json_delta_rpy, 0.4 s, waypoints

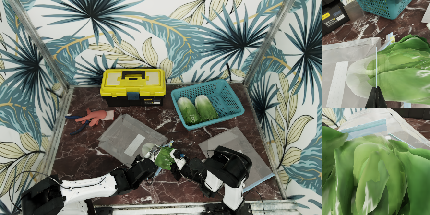R 222 -45 42, 52 78 -35, 78 -60 -19, 24. L 224 30 111, 72 -37 -59, -57 -80 -20, 1. Camera -97 2 996, 56 -2 -83, -3 -100 1

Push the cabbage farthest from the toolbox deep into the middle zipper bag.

{"right": {"position": {"x": -29.9, "y": -35.8, "z": 1.2}, "rotation": {"roll": -6.3, "pitch": 8.0, "yaw": 1.8}, "grip": 0.25}, "left": {"position": {"x": 3.6, "y": 12.5, "z": -11.1}, "rotation": {"roll": 1.5, "pitch": 0.3, "yaw": 2.5}, "grip": 0.00}}
